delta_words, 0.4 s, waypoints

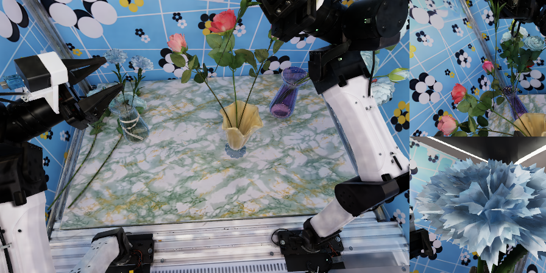R 72 166 374, -91 -42 -3, 13 -33 94, 4. L -172 271 295, 81 -9 58, 55 44 -71, 51. Camera 827, -2 85 53, 100 2 0

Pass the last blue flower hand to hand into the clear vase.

R left 58 down 8 near 22 tipaway 7 ccw 14 tipleft 7 close 4 L right 90 up 50 away 30 tipaway 4 tipleft 3 open 1
